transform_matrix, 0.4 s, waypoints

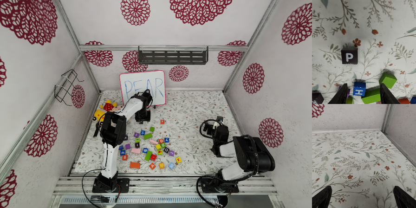R 360 -350 80, 92 -21 -32, -21 -98 4, 93. L 389 138 65, 5 -1 -100, 2 -100 1, 46. Camera -125 51 884, 64 0 -77, 0 -100 0
right matrix: 0.323 -0.211 0.923 0.360 -0.035 -0.977 -0.211 -0.350 0.946 0.036 -0.323 0.080; gripper: 0.093
left matrix: 0.999 0.017 0.048 0.389 0.018 -1.000 -0.011 0.138 0.048 0.012 -0.999 0.065; gripper: 0.046

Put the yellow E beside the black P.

right matrix: 0.323 -0.211 0.923 0.360 -0.035 -0.977 -0.211 -0.350 0.946 0.035 -0.323 0.080
left matrix: 0.996 0.024 0.086 0.264 0.023 -1.000 0.002 0.029 0.086 0.000 -0.996 0.082; gripper: 0.047
